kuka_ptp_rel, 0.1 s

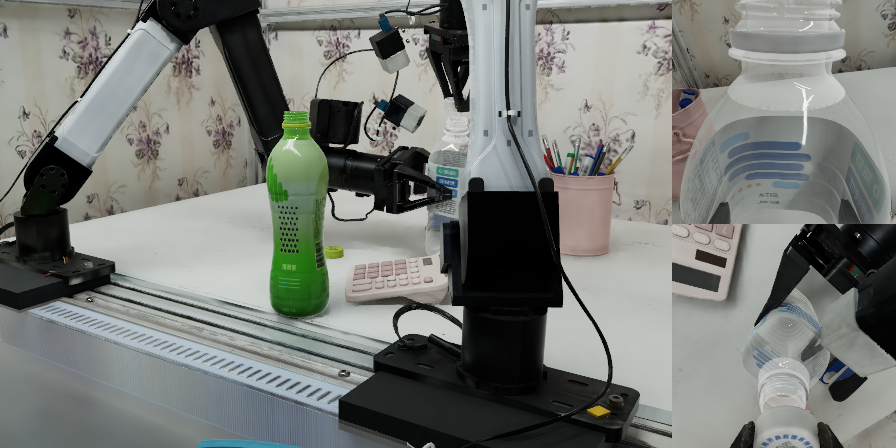R joints 30 112 118 -86 1 -109, 340 -106 223, 16 9 -98, 64 75 17, 29. L joints -35 130 59 64 45 15, 356 -88 106, 17 -98 -8, -97 -15 -18, 53. Camera -490 -482 265, 80 55 -22, 56 -83 0

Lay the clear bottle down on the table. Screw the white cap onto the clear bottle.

R: PTP_REL {A1 0.05, A2 -0.20, A3 -0.92, A4 0.81, A5 -0.04, A6 0.01}
R: GRIP(17.7)
L: GRIP(46.7)
